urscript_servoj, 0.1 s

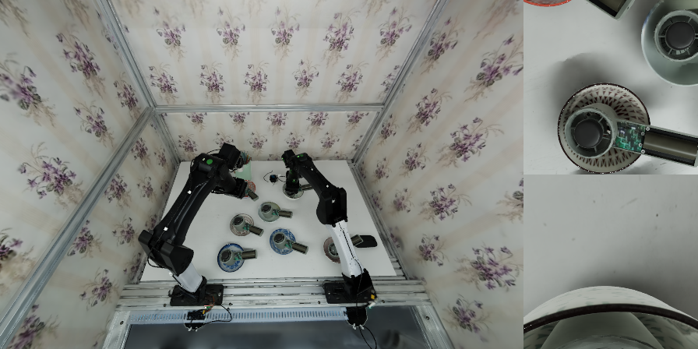R joints 21 148 143 -78 1 -61, 481 -111 72, 12 3 -99, 98 -13 12, 71. L joints -25 96 110 -85 4 -6, 308 148 282, 27 -19 -94, -34 -94 9, 59. Camera -122 58 896, 65 -2 -76, -2 -100 1
servoj([0.3637, 2.5833, 2.4892, -1.3663, 0.0229, -1.0664]) # right
rq_move(55) # right
servoj([-0.4365, 1.6702, 1.9176, -1.4884, 0.0698, -0.1124]) # left
rq_move(87) # left

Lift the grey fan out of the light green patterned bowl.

servoj([0.3637, 2.5833, 2.4892, -1.3681, 0.0229, -1.0666]) # right
rq_move(56) # right
rq_move(85) # left
